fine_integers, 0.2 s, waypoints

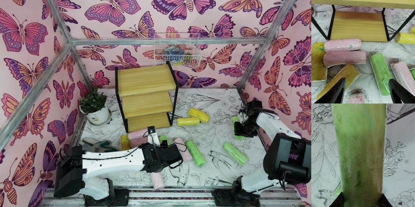R 294 -390 94, 17 -5 -98, -17 -99 2, 39. L 206 79 163, 76 5 -64, 14 -99 9, 66. Camera -129 66 867, 64 1 -77, 0 -100 -1
29449,-38959,9416,30841,-2574,2728,3891,20571,7911,16258,28138,2543,13140,6604

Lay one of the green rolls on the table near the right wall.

32406,-40941,9157,30785,-3422,3273,0,20349,6344,15484,28441,3877,13847,6622
